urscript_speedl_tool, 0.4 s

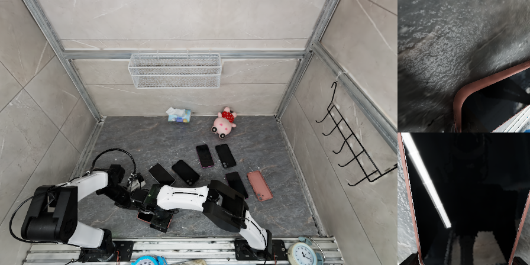R -137 862 231, 1 100 -1, 31 1 95, 72. L -267 866 279, 53 83 -19, 79 -56 -26, 13. Camera 888, 0 77 64, 100 0 0

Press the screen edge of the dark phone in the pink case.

speedl(in_tool([-0.017, 0.001, 0.034, 0.00, -0.11, 0.01]), a=5) # right
rq_move(55) # right
speedl(in_tool([-0.013, -0.002, 0.018, -0.03, -0.09, -0.04]), a=5) # left
rq_move(221) # left
